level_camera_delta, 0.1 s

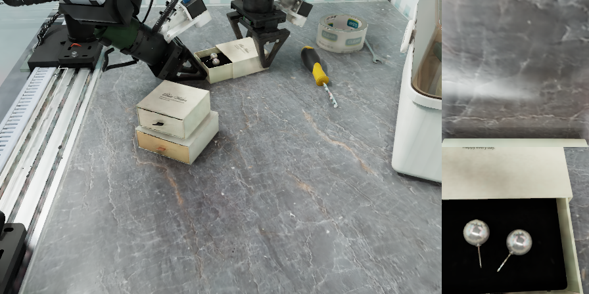R -50 372 668, 72 63 30, 41 -3 -91, 27. L 65 363 729, -2 100 1, 43 1 -90, 79. Camera 388, 0 64 77, 100 1 0

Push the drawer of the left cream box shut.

R520491518502497500501 L500500500500500500498
